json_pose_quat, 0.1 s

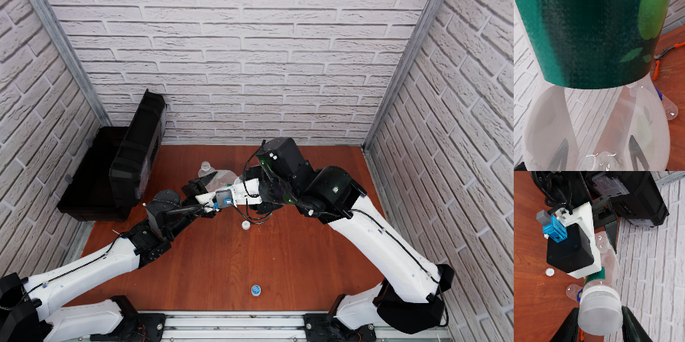R 237 -34 384, 52 55 -65, 69 17 70, 40. L 312 45 291, 80 -59 -10, -44 -47 -77, 59. Camera -131 -51 893, 63 -1 -78, 0 -100 2
{"right": {"position": [0.237, -0.034, 0.384], "rotation": [0.076, 0.495, 0.760, 0.414], "gripper": 0.040}, "left": {"position": [0.312, 0.045, 0.291], "rotation": [0.084, -0.540, 0.507, -0.667], "gripper": 0.059}}

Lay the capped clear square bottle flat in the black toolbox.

{"right": {"position": [0.242, -0.026, 0.378], "rotation": [-0.050, 0.688, 0.592, 0.417], "gripper": 0.027}, "left": {"position": [0.311, 0.043, 0.293], "rotation": [0.079, -0.532, 0.508, -0.673], "gripper": 0.047}}
